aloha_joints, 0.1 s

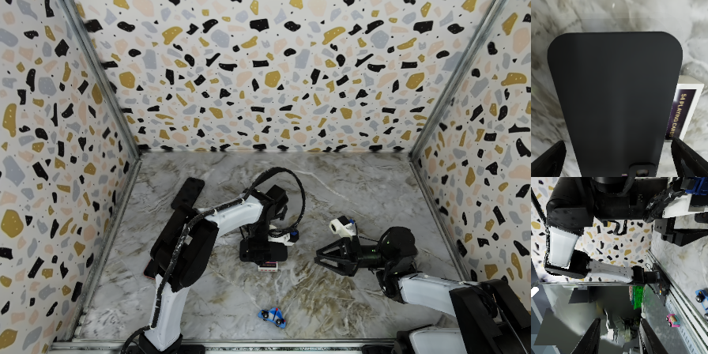R joints 14 77 15 61 -77 92, 194 -88 198, -1 100 0, -2 0 -100, 35. L joints -38 118 86 -58 1 51, 300 65 39, -1 -2 -100, -100 -1 1, 91. Camera -138 62 889, 65 -1 -76, 0 -100 1
[-0.668, 2.068, 1.496, -1.007, 0.017, 0.889, 0.98, 0.245, 1.339, 0.270, 1.073, -1.347, 1.612, 0.37]

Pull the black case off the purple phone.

[-0.666, 2.075, 1.506, -1.020, 0.015, 0.891, 0.94, 0.245, 1.339, 0.270, 1.073, -1.347, 1.612, 0.38]
